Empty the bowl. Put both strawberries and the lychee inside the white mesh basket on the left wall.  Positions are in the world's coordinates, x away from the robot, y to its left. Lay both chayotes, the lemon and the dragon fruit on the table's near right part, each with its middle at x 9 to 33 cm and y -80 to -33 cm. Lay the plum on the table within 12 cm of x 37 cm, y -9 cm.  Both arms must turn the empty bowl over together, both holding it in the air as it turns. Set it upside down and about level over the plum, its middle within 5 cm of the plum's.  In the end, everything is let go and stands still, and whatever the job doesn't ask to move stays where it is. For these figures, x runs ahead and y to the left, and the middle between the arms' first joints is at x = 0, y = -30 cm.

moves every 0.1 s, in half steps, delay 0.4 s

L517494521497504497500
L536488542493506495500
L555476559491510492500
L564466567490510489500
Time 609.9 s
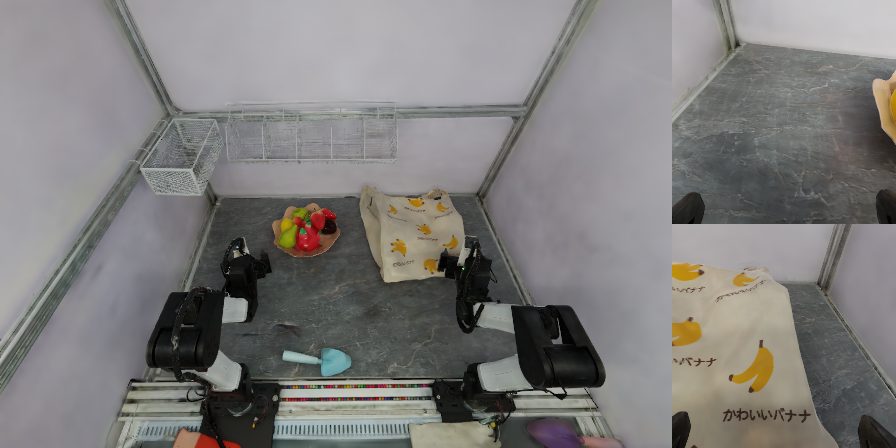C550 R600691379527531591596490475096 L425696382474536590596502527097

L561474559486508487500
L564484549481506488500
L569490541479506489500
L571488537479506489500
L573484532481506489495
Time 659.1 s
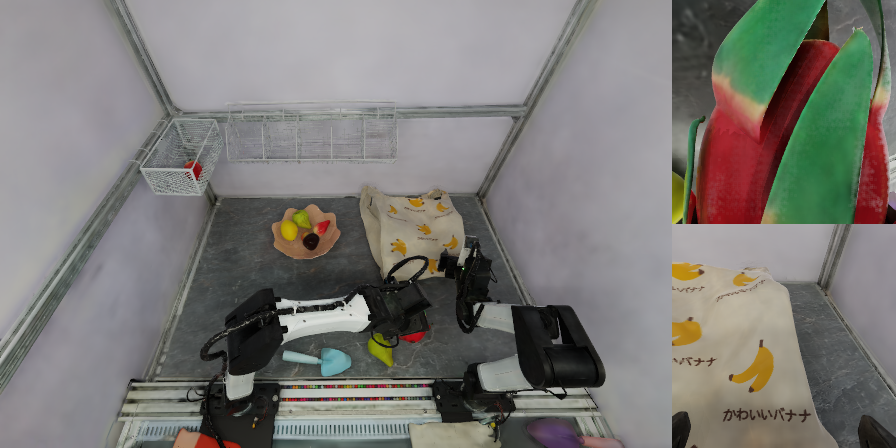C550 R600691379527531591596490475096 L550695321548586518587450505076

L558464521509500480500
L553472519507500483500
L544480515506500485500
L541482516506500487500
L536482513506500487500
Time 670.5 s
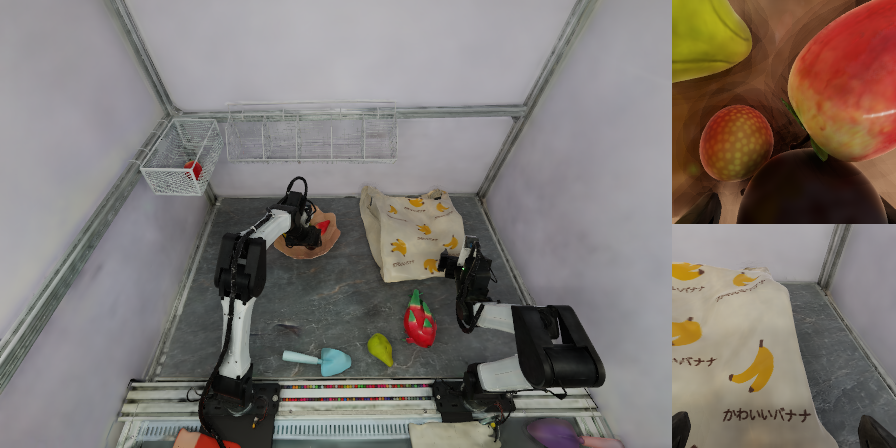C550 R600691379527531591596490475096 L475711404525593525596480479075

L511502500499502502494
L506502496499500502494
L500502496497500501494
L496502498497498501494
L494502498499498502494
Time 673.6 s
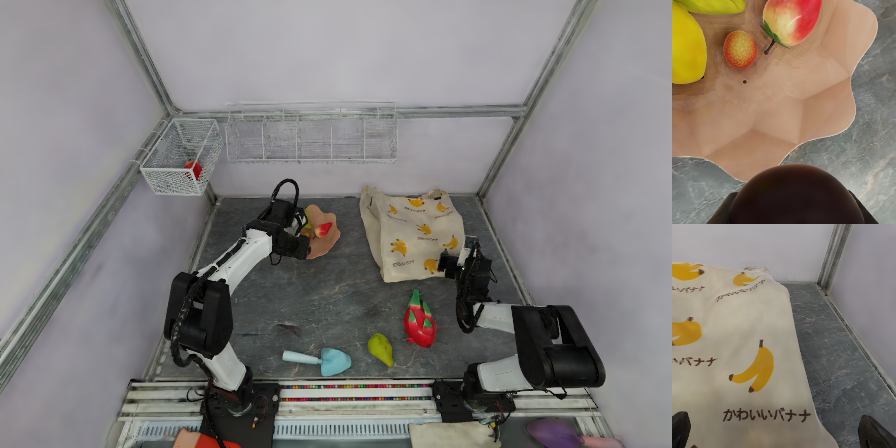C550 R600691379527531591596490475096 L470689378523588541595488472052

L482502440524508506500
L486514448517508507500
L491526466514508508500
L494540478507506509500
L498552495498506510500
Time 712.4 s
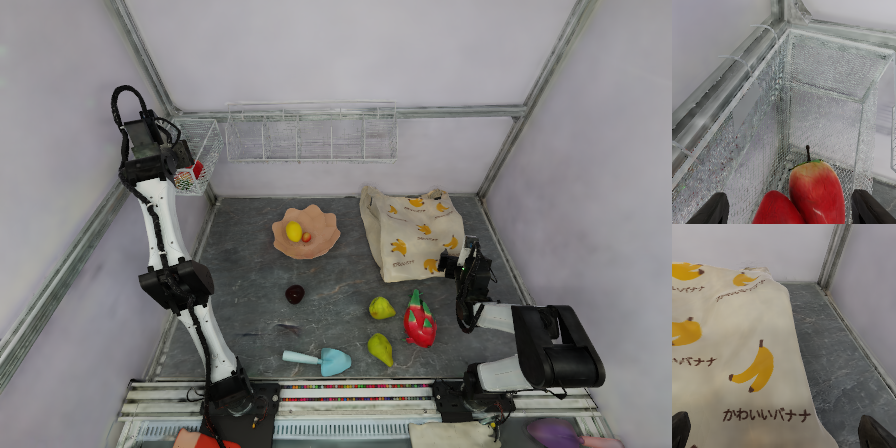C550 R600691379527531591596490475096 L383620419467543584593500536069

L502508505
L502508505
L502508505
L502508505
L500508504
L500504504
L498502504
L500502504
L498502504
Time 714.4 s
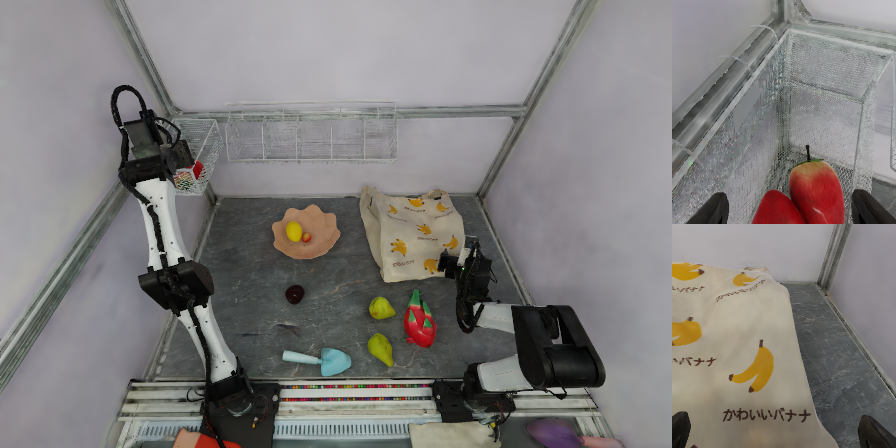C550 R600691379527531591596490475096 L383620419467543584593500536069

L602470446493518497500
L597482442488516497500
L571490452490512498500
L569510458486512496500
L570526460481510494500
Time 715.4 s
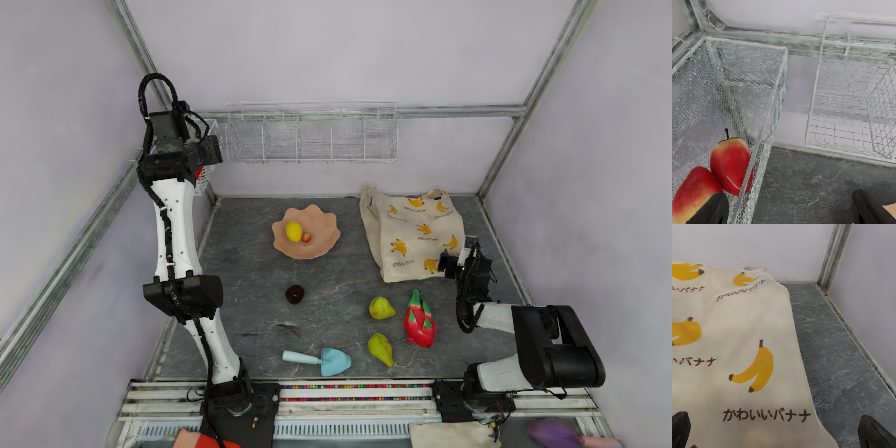C550 R600691379527531591596490475096 L411614414483545588598500518069

L543546482482496490500
L539558486481494489500
L530558491482490490500
L534572497481488489500
L524558495484490491500
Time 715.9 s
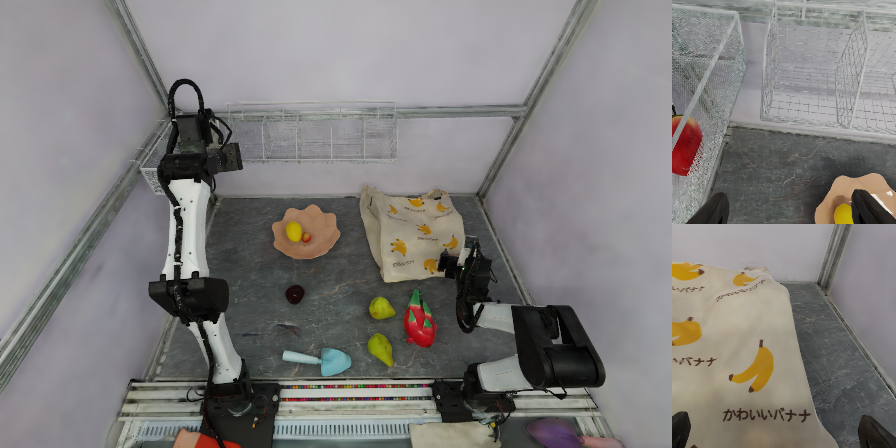C550 R600691379527531591596490475096 L425621414491553584599498512069

L530560500483490493500
L529568504483488493500
L534586508481486494500
L528578506481488494500
L527578503483488495505
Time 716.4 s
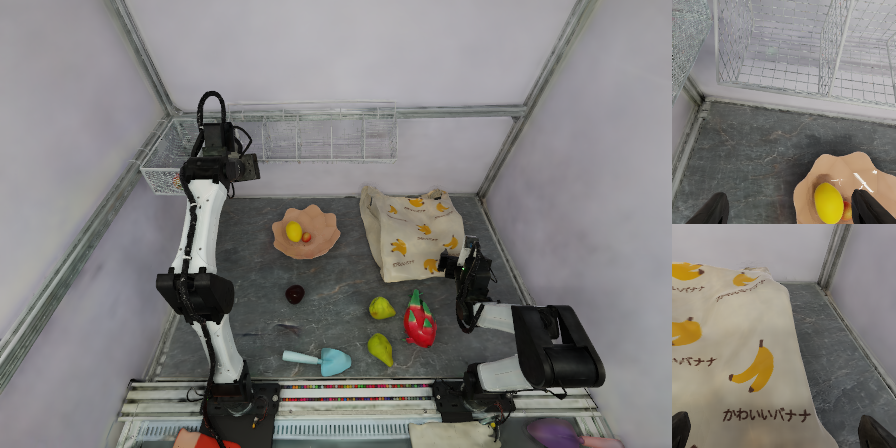C550 R600691379527531591596490475096 L433632414493562578599495513069

L527574499483486495505
L535582495482486496500
L528566495486488498500
L529574493483488499500
L527578492483486499500
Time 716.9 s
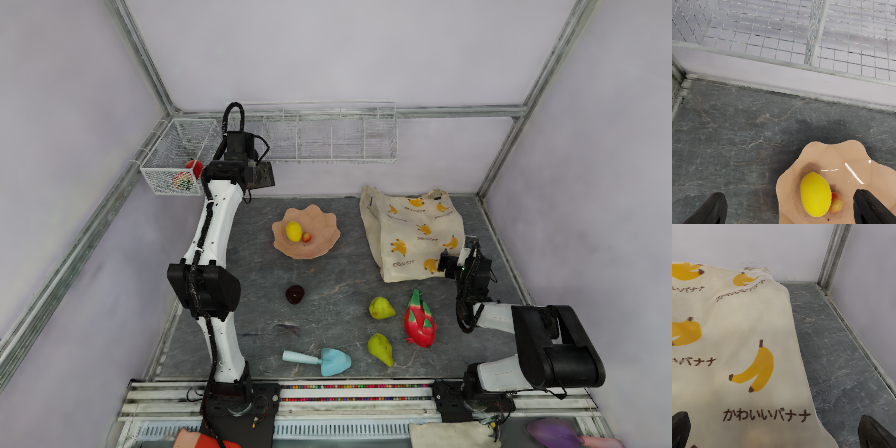C550 R600691379527531591596490475096 L440645416492569572598493517073

L533588490480484500500
L524576489482488501500
L525578483482488501500
L524578480483486504500
L530586476481484505500
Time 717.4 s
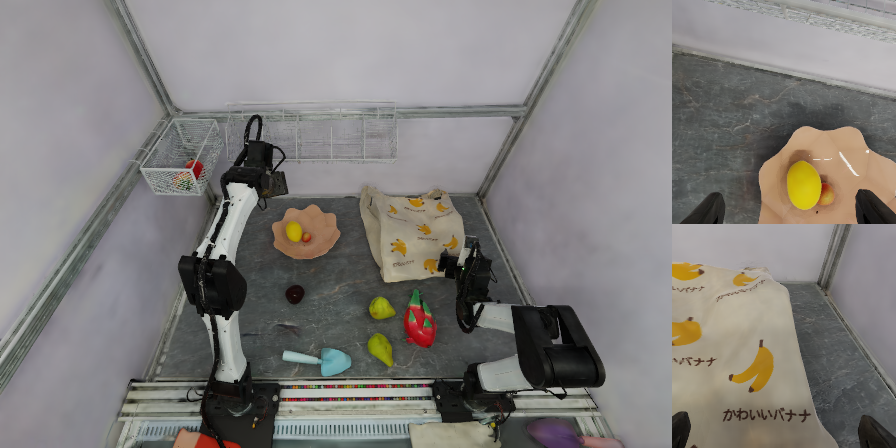C550 R600691379527531591596490475096 L449656416491575566598493521073

L524570480485486504500
L524576475482486505500
L515574470484486506500
L515572470484486506500
L514570469483488508500
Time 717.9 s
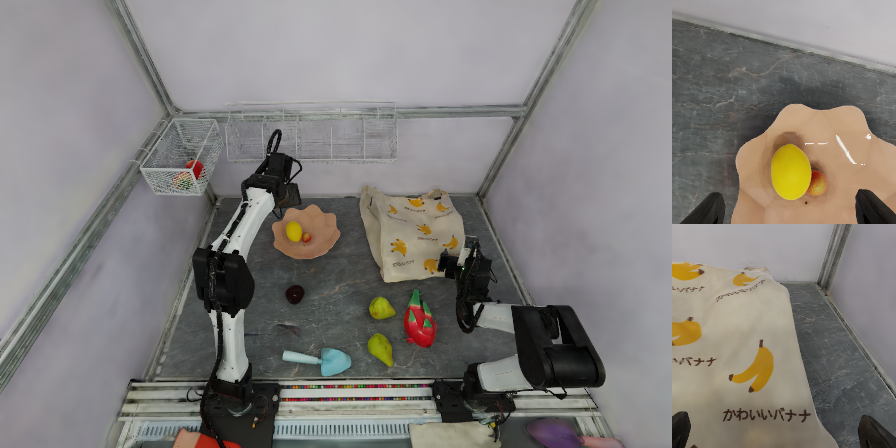C550 R600691379527531591596490475096 L458669415490580559597495524073

L509556475486488507500
L502548475488488508500
L496544474488488508500
L495544472488490508500
L495542472488490508500
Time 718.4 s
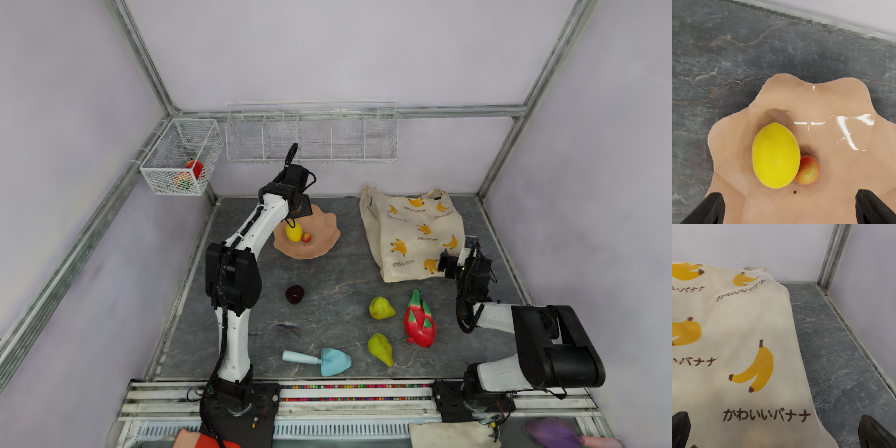C550 R600691379527531591596490475096 L463679413487583554596497527073

L495542472488492508500
L496540474488492508500
L496540474490492509500
L493538475490492509500
L489534476490492509500
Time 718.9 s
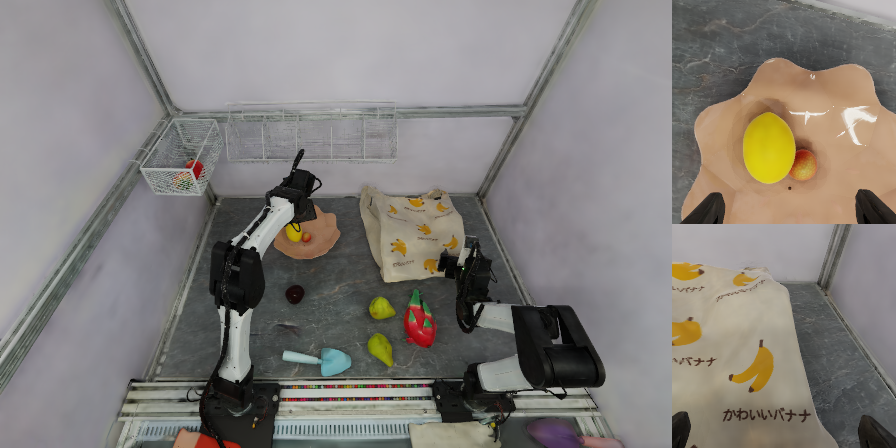C550 R600691379527531591596490475096 L465682411486584553596498529073

L486526477490492509500
L485524478490492509500
L485524478490494509500
L486524477488496508500
L489518480489496506500
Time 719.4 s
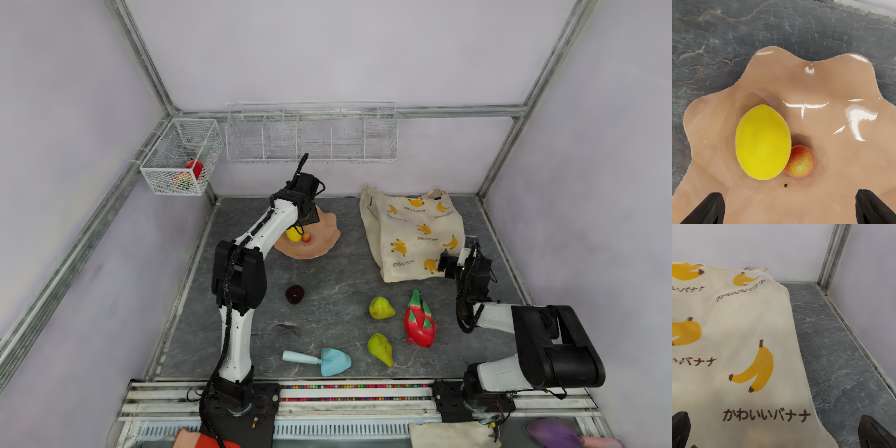C550 R600691379527531591596490475096 L467685411485584552595499530073

L493512486492498503500
L495504491
L499498497
hold
L500496500
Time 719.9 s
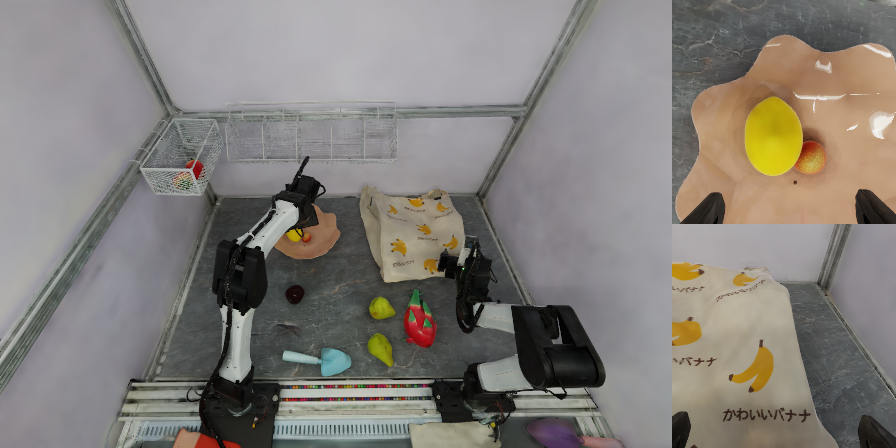C550 R600691379527531591596490475096 L465688408480585548595503533073

L500496500
L502496501
L502496501
L502496501
L502496501
L502496501
L502496501
L502496501
L502496501
L502496501
L502496501
L502496501
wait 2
L498502504502492494500
L496510505504482491500
L490528513501472487500
L485546520499466487500
L480566531495472491500
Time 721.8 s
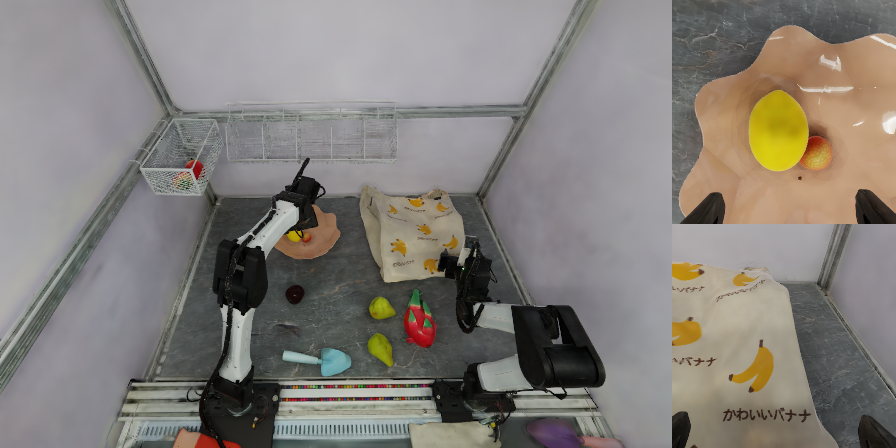C550 R600691379527531591596490475096 L465688408480586547594504533073

L478578536493478497500
L476558531494484498500
L476546529496488498500
L480534531498490499500
L484534532500492500500
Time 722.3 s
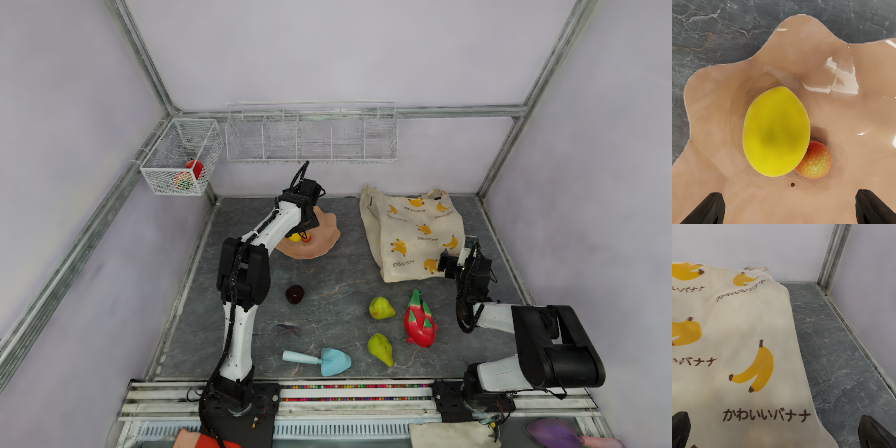C550 R600691379527531591596490475096 L464696410478588543589500545073

L484538528497494501500
L483532519497494501500
L485526520498494499500
L485522520
L485522520
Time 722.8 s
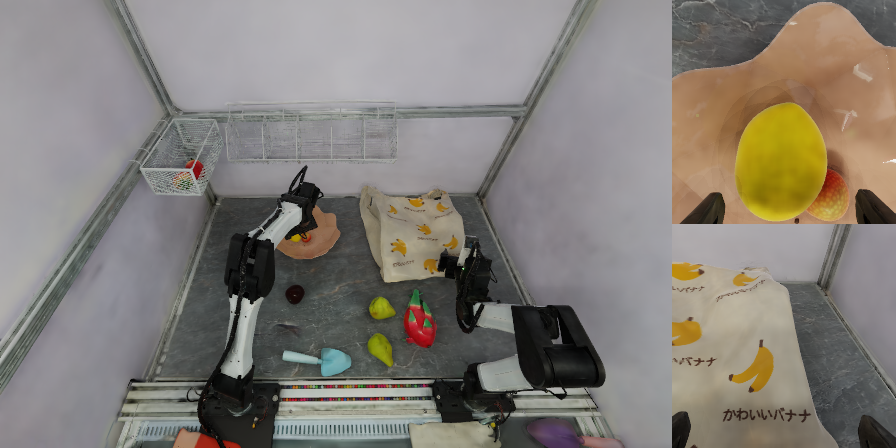C550 R600691379527531591596490475096 L462703413476589539587502549073

L485528520498494499500
L485528520
L488526519
L487522514
L488516512500496500495
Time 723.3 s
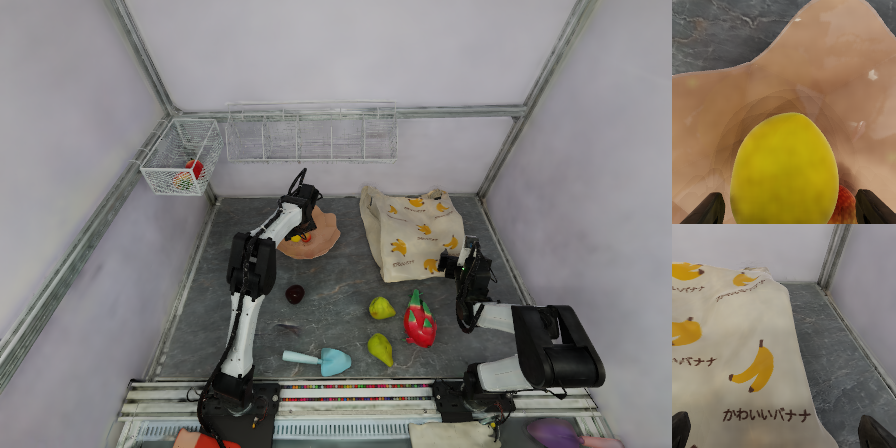C550 R600691379527531591596490475096 L461706414476589538587502550073

L490514513500496500495
L490514513500496500494
L490514513500496500494
L491514511500496500494
L490512509498496499494
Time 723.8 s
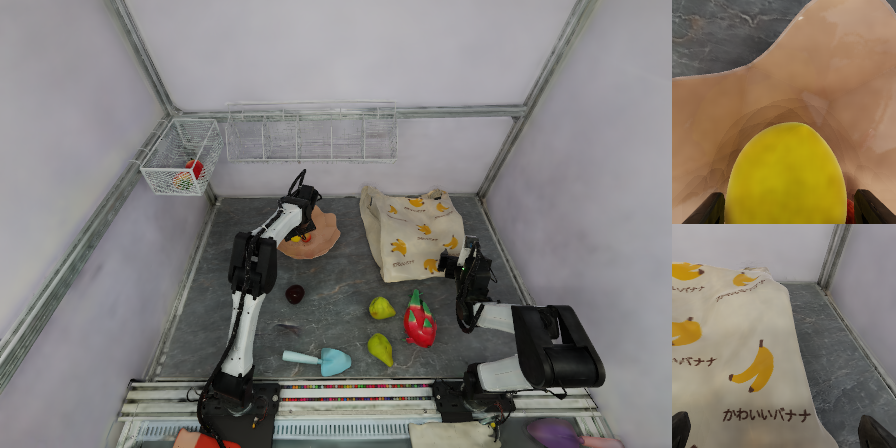C550 R600691379527531591596490475096 L460708415475589538587503550070

L493506506500496500494
L497500503500498500494
L499498497500500500494
L499500497497500501494
L499500497497500501494
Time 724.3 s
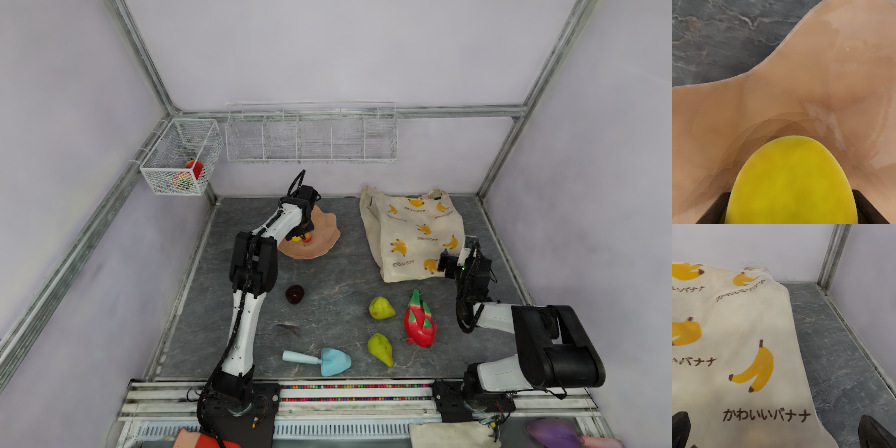C550 R600691379527531591596490475096 L459710417475589537586503552058

L499500497497500501494
L500502496497500501494
L500504496497500501494
L499502497500500500495
L501502498500500500495
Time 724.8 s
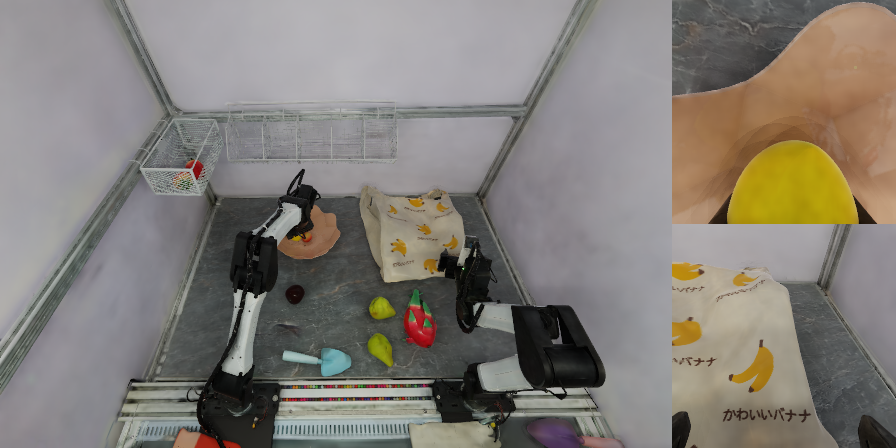C550 R600691379527531591596490475096 L459710417475589538586502552050

L501502498500500500507
hold
hold
hold
L502480494503502499500
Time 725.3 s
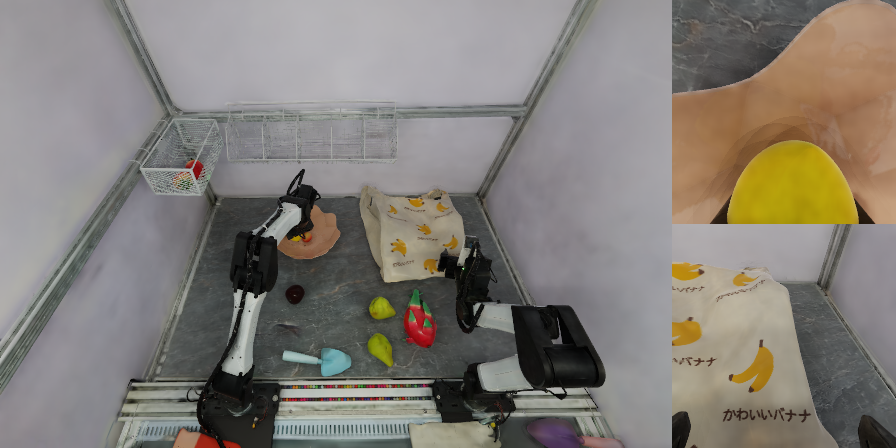C550 R600691379527531591596490475096 L459710417475589537585503552049

L507458490507502499500
L516416483513506495500
L526374476521508492500
L550372471521516487500
L575388467518524484500
L591422461512530481500
L595458456504534482500
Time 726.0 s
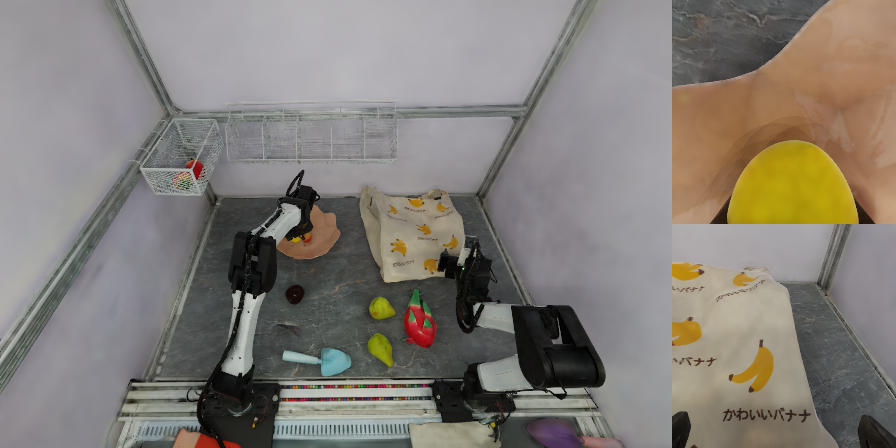C550 R600691379527531591596490475096 L459708415475589537585503552049

L593474456502536481500
L594470460502536481500
L595464458504536480500
L597458457505538478500
L594458454506538476500
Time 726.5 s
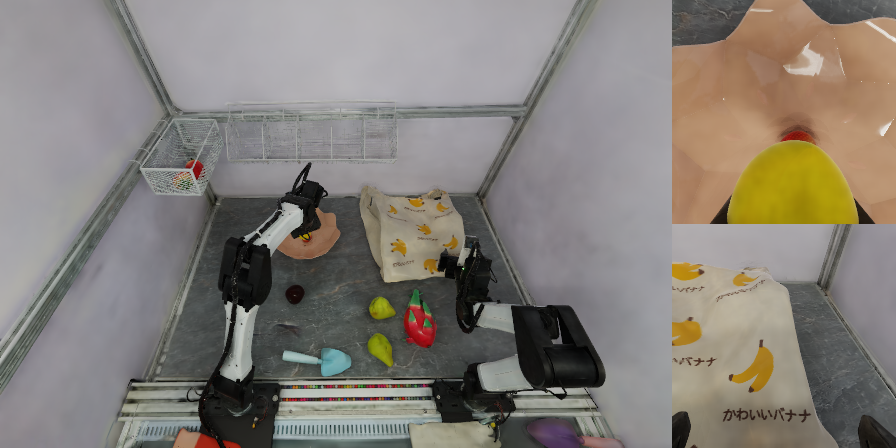C550 R600691379527531591596490475096 L471695407486589544591494541049

L591460450506538476500
L590460448504538476500
L589460447503538477500
L588460444503538477500
L585460439503540477500
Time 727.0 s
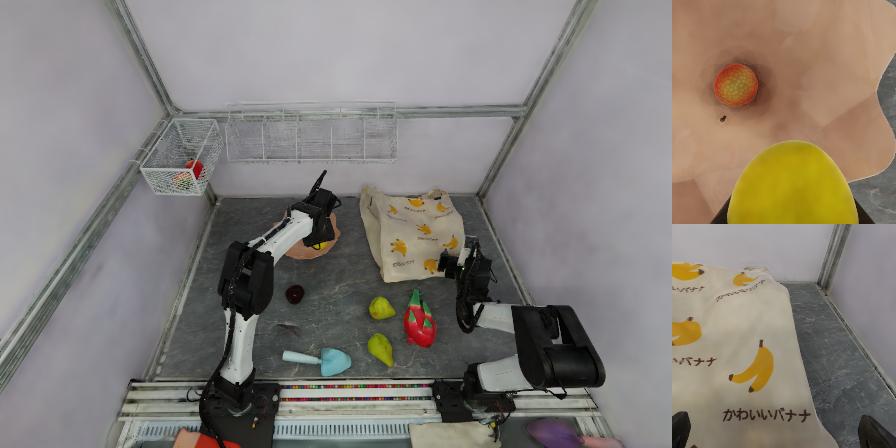C550 R600691379527531591596490475096 L487696396504591540596486522049

L582462437503538477500
L581460435504540476500
L580458432505540474500
L575458432505538474500
L575458428505540474500
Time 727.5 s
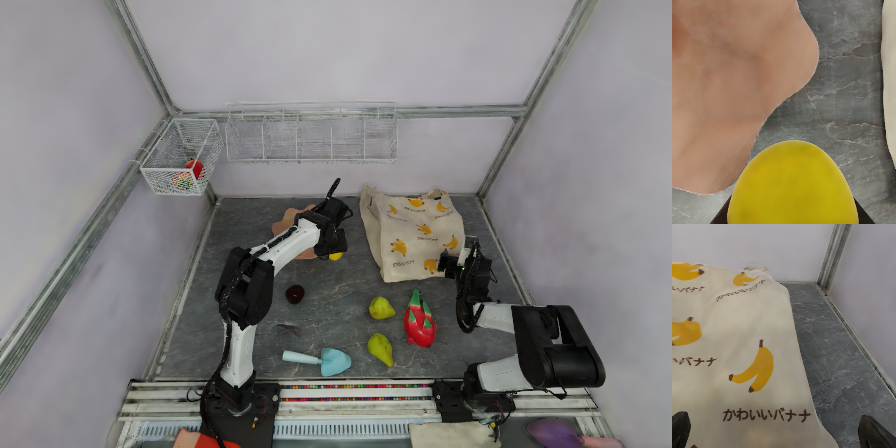C550 R600691379527531591596490475096 L499696386518592534597478506049

L574458425505540474500
L571460426504540476500
L571474428500538476500
L568488429496538479500
L565500430495536481500
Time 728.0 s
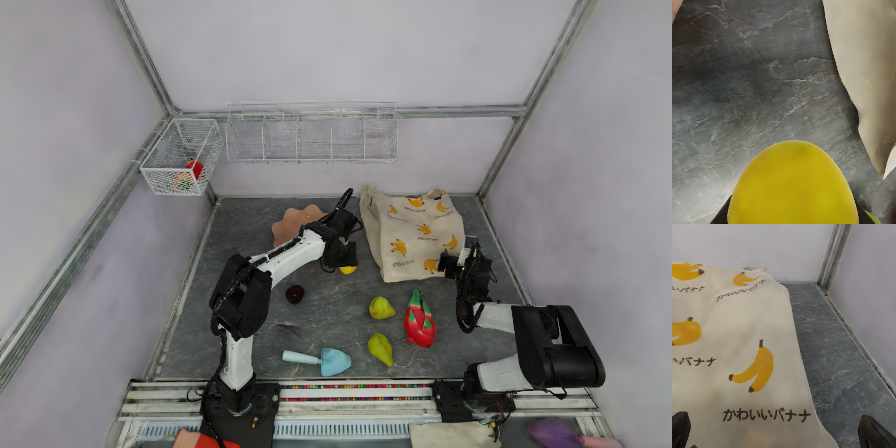C550 R600691379527531591596490475096 L511695371534591525594468487049

L555520448492530488500
L546536470492522492500
L539548486493516497500
L532546492492512499500
L531530494494512498500
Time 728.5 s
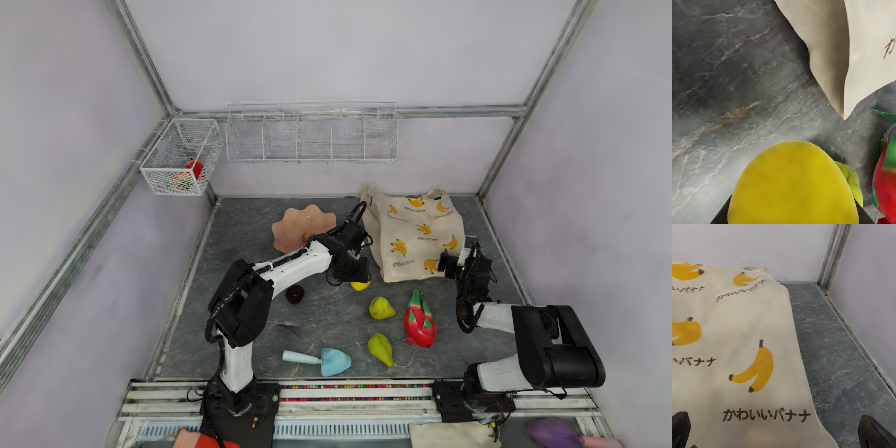C550 R600691379527531591596490475096 L521697357543589513588462472049

L534514497498512495500
L534504502501512494500
L533504499501510492500
L529502498501510494500
L529496499501510492500
